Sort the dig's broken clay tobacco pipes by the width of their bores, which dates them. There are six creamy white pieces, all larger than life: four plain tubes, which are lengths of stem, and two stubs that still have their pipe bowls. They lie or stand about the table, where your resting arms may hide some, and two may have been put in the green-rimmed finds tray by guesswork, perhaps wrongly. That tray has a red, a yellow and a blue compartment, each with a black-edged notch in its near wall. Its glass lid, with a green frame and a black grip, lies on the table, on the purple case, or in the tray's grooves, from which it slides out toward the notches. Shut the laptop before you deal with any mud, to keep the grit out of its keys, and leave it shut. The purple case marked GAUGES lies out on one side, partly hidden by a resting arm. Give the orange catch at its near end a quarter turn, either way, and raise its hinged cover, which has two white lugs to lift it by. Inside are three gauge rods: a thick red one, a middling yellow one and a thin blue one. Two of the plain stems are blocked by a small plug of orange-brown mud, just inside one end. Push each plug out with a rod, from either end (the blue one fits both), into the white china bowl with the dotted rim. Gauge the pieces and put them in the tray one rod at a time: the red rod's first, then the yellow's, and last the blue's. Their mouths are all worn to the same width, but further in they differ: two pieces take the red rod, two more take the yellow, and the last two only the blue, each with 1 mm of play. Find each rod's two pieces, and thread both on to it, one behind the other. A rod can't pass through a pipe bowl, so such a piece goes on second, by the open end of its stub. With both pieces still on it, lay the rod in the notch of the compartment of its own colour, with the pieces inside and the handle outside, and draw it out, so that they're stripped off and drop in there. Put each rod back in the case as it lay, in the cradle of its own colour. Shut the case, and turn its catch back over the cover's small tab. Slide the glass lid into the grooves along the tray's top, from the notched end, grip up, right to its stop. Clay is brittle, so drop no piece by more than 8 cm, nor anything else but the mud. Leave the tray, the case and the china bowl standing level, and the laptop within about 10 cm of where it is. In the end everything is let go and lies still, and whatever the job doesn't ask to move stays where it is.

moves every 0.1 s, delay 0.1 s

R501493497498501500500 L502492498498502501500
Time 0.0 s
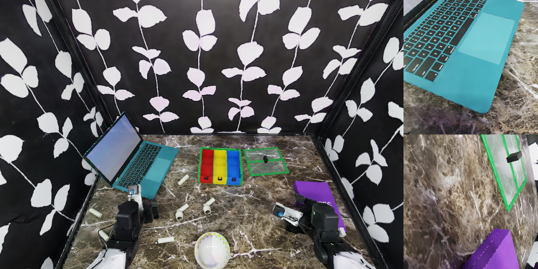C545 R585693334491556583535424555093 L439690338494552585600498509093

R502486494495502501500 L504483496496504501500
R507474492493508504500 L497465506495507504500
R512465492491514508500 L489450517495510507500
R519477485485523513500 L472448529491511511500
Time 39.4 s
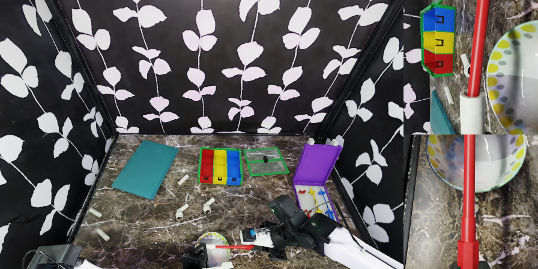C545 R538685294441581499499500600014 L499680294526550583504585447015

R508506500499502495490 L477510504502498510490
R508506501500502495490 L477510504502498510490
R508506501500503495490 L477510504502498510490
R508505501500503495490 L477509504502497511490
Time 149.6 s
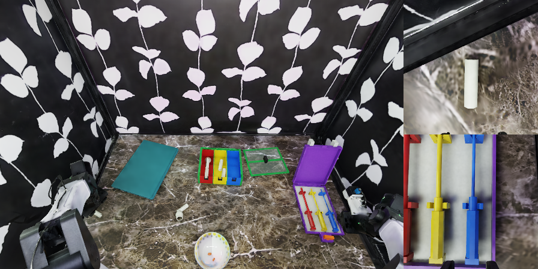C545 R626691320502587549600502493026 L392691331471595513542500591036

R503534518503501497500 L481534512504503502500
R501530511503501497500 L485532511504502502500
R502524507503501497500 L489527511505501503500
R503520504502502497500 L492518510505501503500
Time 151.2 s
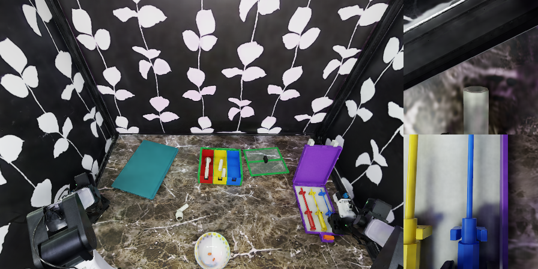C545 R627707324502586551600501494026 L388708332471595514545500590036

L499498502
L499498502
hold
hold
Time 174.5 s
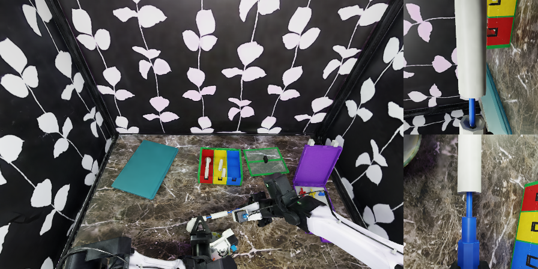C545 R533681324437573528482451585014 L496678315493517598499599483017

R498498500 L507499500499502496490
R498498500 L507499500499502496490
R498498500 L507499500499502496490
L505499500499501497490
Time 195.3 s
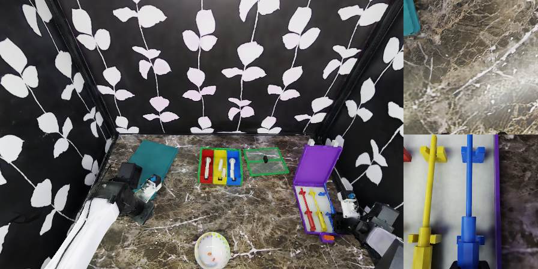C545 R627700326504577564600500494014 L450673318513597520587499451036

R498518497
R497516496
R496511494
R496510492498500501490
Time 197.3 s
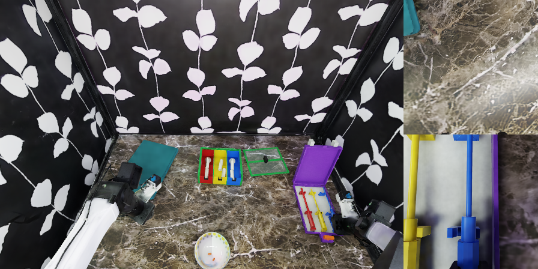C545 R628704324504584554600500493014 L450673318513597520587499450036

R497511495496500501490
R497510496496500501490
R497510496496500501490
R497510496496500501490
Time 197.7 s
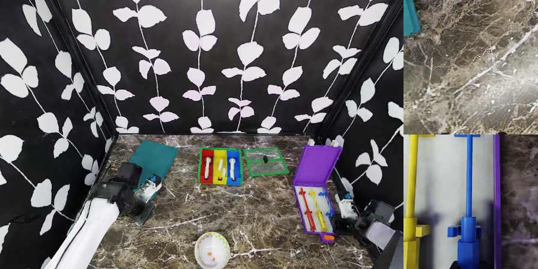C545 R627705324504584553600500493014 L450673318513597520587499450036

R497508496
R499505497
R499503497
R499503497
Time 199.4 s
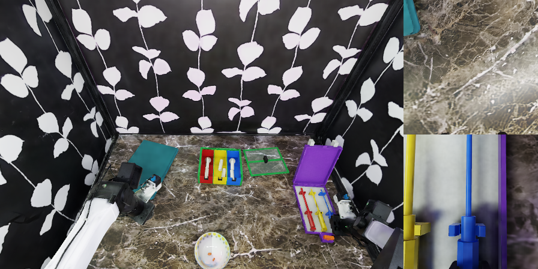C545 R627707323503586551600500493020 L450673318513597520587499450036

R501497503
R501497503
R501497503
R501497503
R501497503
R501497503
R501497503
R499490501500499501500
R497482499
R497473499499500502500
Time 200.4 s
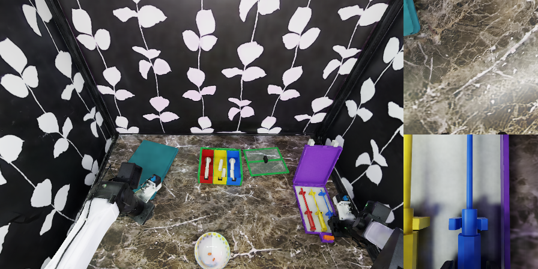C545 R626708322503587550600501492026 L450673318513597520587499450036

R497466499
R493461497498501502500
R488459494496501503500
R484461495496500503506
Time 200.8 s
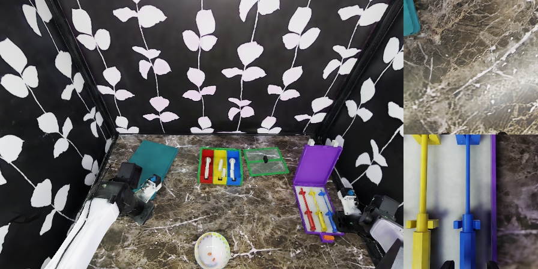C545 R627697323504586551600500492026 L450673318513597520587499450036

R484465496497499502506
R487480494496500502500
R491491492496501501500
R495497493497501501500
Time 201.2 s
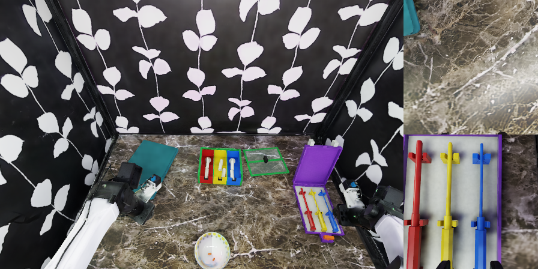C545 R623687324502586551600501494031 L450673318513597520587499450036

R498497495
R499496497
R500496498
R500496498
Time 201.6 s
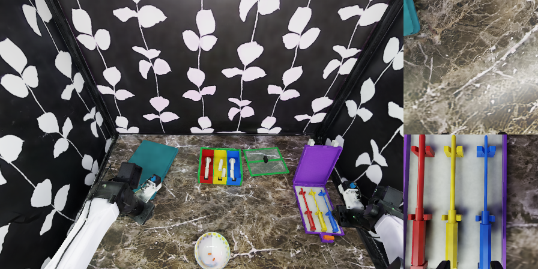C545 R622688323501587549600502493031 L450673318513597520587499450036

R501497499
R501497500
R501498501
R501498501
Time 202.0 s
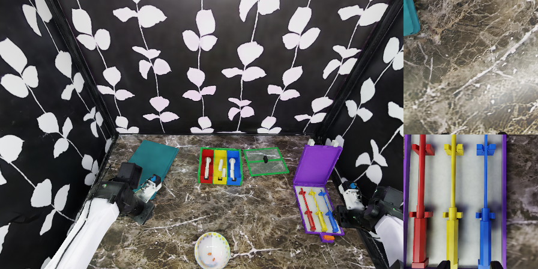C545 R622687322502587549600502493031 L450673318513597520587499450036

hold
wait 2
R498491513501502500500
R495482525502505501500
R491469542504505501500
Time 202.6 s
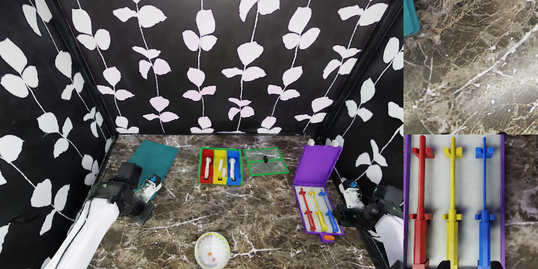C545 R622685324503587550600501493031 L450673318513597520587499450036

R490466550505505502500
R488466553505504502505
R488466553504504501505
R487466554504503501505
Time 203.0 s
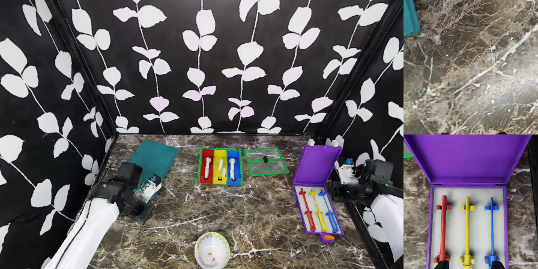C545 R618671342504582557600501493034 L450673318513597520587499450036

R488466554504503501500
R488467554504503501500
R488469554504503501500
R487470554504502500500
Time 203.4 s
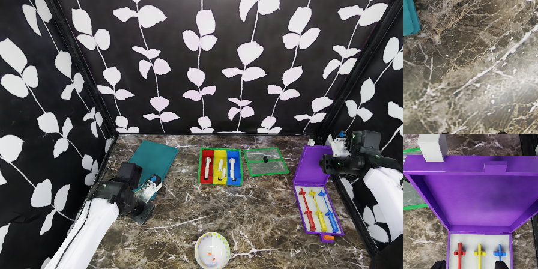C545 R613656361504577563600501493038 L450673318513597520587499450036

R488471554504502500500
R491485544503501500500
R495499536502501500500
R499518522
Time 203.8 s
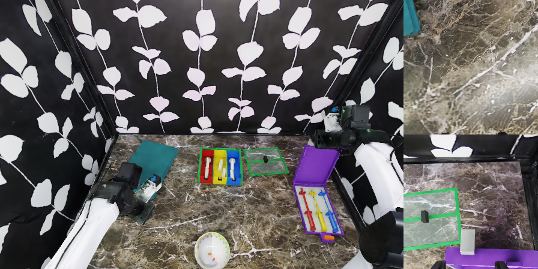C545 R609644378503572570600501495038 L450673318513597520587499450036

R501526517
R501528514
R501529513499501500500
R501527511
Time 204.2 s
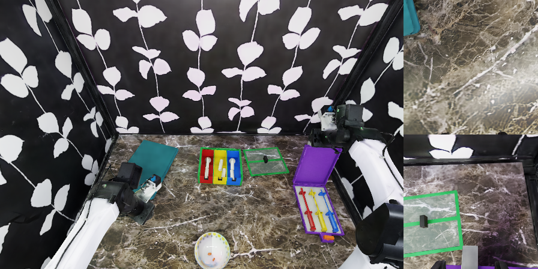C545 R608648381503572569600501494038 L450673318513597520587499450036

R501522509
R501517508
R501515507
R501515506499500499495
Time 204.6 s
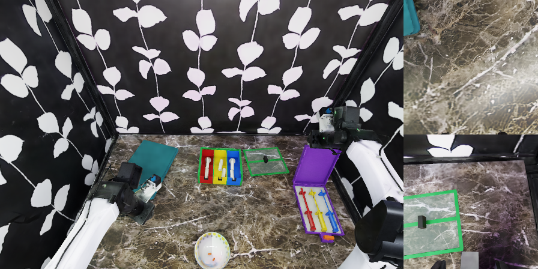C545 R609650382503573569600502493038 L450673318513597520587499450036

R501515506499500499495
R500514505499500499494
R500510503499500500494
R500504502500500500494
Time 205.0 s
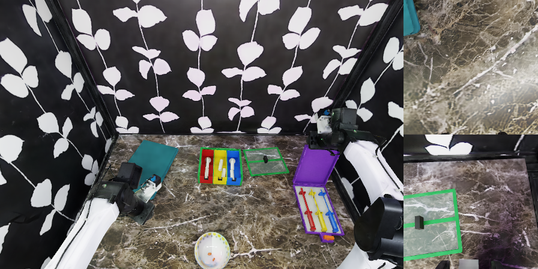C545 R609654384504573568600501493031 L450673318513597520587499450036

R501499501501500500494
R501498500501500500494
R500500499500500500494
R500500498500500500494
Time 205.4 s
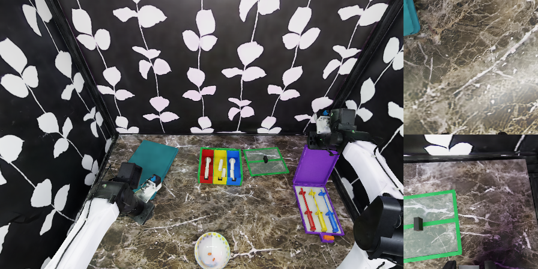C545 R609654384504573568600501493022 L450673318513597520587499450036

R500499498500500500494
R500499499500500500494
R500497499500500500494
R500497499500500500495
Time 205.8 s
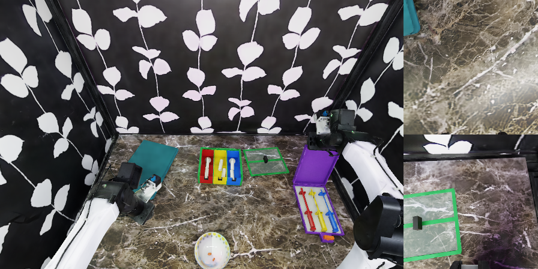C545 R609655384504573568600501493014 L450673318513597520587499450036

R500497499500500500495
R500497499500500500495
R500497499500500500507
R500497499
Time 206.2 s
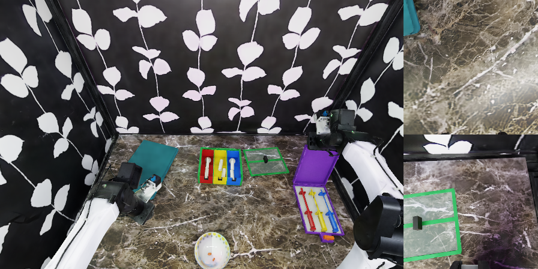C545 R609655384504573568600501493014 L450673318513597520587499450036

R500497499
R500497499
R500497499
R500497499
R500497499
R500497500
R500498500
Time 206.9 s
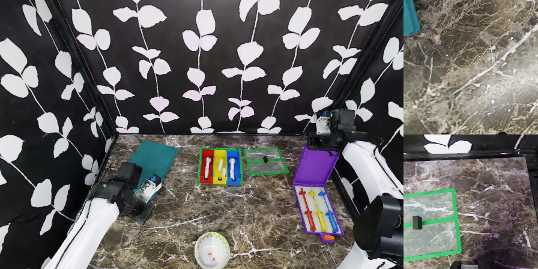C545 R609655384504574568600501493014 L450673318513597520587499450036

R501498500
R501498501
R501498501
R500498501
R500498501
R500498501
R501498501
R500498501
R500498491499500500500 L508500516501494499500
R499497482496499500500 L516500533502489498500
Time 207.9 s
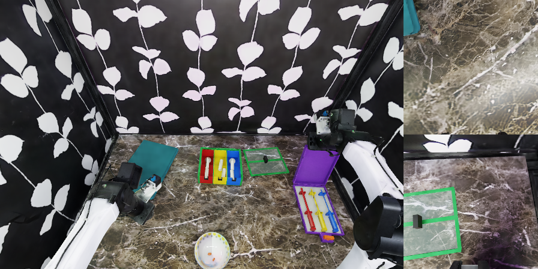C545 R609655384504574567600501493014 L450674318513597519587498451036

R498496470493499500500 L528499555504485497495
R496494460491499500500 L536495572507483496495
R496495447489499501500 L541493581509483495494
R496497438487499501500 L542493583510482495494
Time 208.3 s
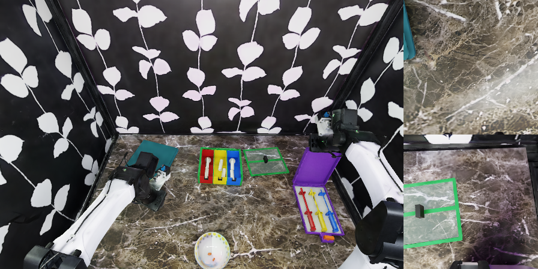C545 R608653378504577564600501493014 L459676331513598518591496459031

R497502433486500501500 L542495582509482495494
R497507431486500501500 L542495580508483495494
R497513433486500501500 L541496579507483496494
R497518433486500501500 L541497577506483496494
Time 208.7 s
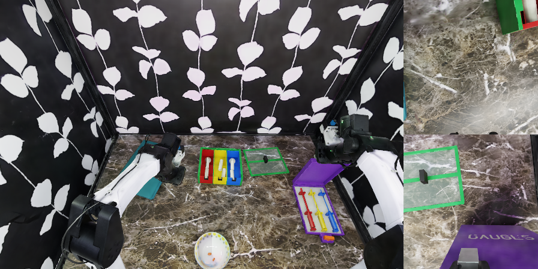C545 R607651361503583555600501494014 L474677356514596524596493472022

R498525435486500500500 L540498573505484497494
R497531435485500501500 L538501568504485497494
R497538436484500501500 L533502559503488498494
R497544437482500501500 L528502551503491498495
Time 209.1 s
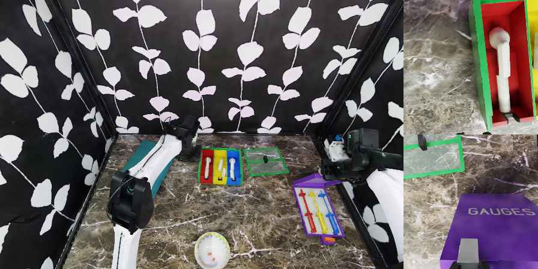C545 R606654344503586550600500494014 L489676381515593533598490483013

R497552440481500501500 L515502528501494500495
R497558441480500502500 L504504509499496501500
R498565445480500502500 L496505495496497503500
R498571449480500502500 L496502497498497502500
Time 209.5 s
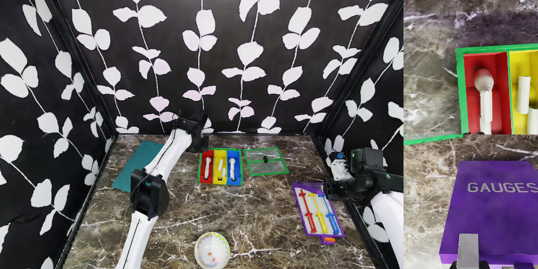C545 R605662330503589545600500494014 L496677391516592536598488488005

R498576455482500502500 L498501500
R499576463484500501500 L498503502
R500573473488500501500 L499502502
R501567482492500500500 L500502501
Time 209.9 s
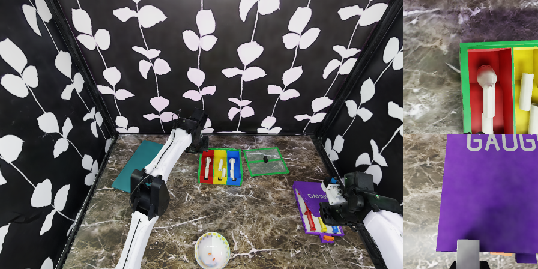C545 R604681316502596530600500493014 L495677391514593535599489490005

R501557490496500500500 L500502501
R502549495497500500500
R501542497
R501539497498500500500
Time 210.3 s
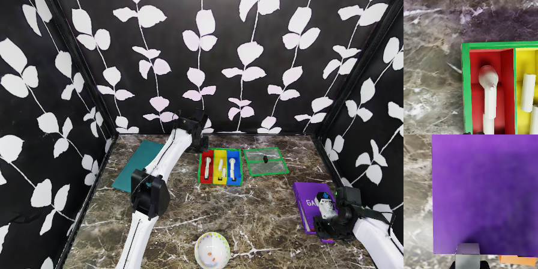C545 R604696310501598522600500493014 L495677391513593535599489490005

R500529499
R501519500
R501512500
R500511500
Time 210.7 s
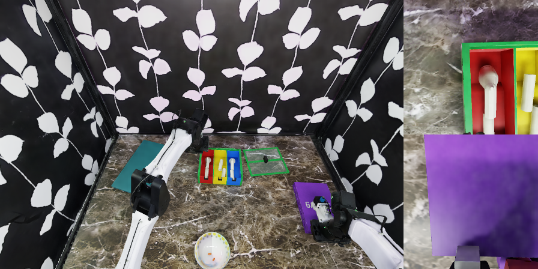C545 R604702310501598520600500493014 L495677391513593535599489490005

R500511500
R500511500
R500508500
R500507499
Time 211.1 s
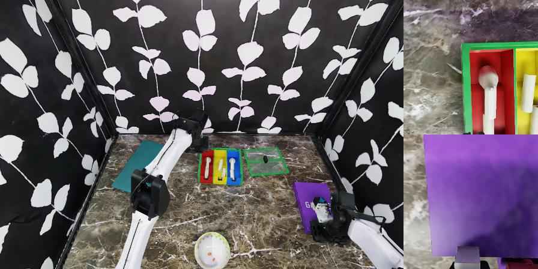C545 R604703310501598521600500493014 L495677391513593535599489490005

R500507499
R500507499
R500507499
R500507499
R500507499
R500507499
R500507499
R500507499
R500507499
R500507499500500500518
R500507499500500500518
